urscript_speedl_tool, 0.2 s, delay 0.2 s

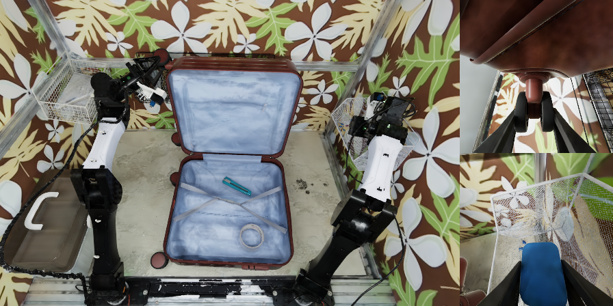R 477 594 598, 17 62 77, 98 1 -22, 52. L -229 416 702, 80 -32 51, 0 85 52, 46. Camera 899, 1 79 62, 100 -1 0

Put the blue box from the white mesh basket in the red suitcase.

speedl(in_tool([0.060, -0.086, -0.110, 0.08, 0.13, -0.21]), a=5) # right
rq_move(127) # right
speedl(in_tool([0.000, 0.000, 0.000, 0.00, 0.00, 0.00]), a=5) # left
rq_move(147) # left
